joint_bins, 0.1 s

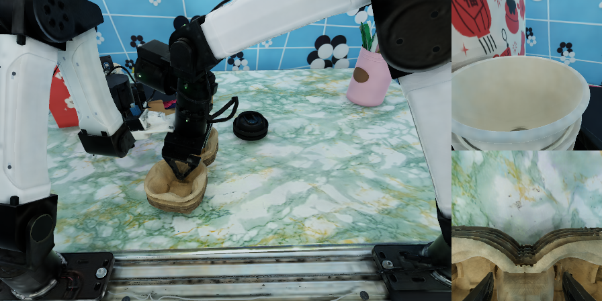R joints 62 124 97 -52 -4 -18, 208 104 59, 4 20 -98, 98 -18 0, 69. L joints -12 127 36 89 -39 -1, 451 317 87, 89 45 -4, 45 -89 -1, 94. Camera -183 27 427, 75 0 -66, -2 -100 -1

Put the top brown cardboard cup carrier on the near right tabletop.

128 128 128 128 128 128 189 128 128 128 128 128 128 255
